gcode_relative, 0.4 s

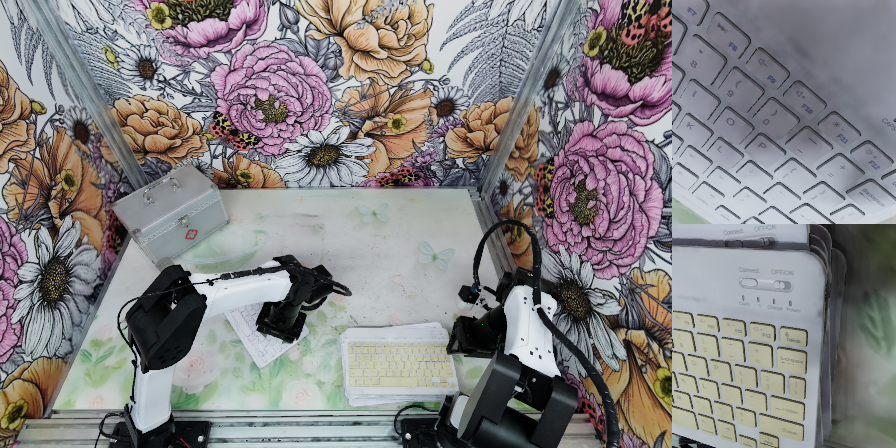R 147 -333 107, -1 34 -94, -2 -94 -34, 40. L 212 79 41, -6 29 -96, -26 -93 -26, 40. Camera -147 -66 877, 65 0 -76, -1 -100 0

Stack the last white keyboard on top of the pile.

T1 G91 G1 X0.0 Y0.0 Z0.0 A0.0 B0.0 C0.0 S39.7
T2 G91 G1 X-0.6 Y0.6 Z1.9 A0.3 B0.1 C-0.1 S40.4
